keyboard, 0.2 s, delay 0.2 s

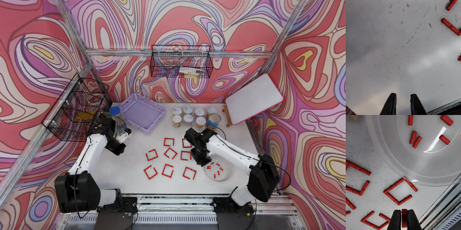R 150 776 290, 4 100 -7, 47 -8 -88, 6. L -294 764 353, 8 99 13, 85 0 -52, 19. Camera 896, 0 78 63, 100 -1 0

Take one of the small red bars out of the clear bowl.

R> a26 f5 w6 q5 x6
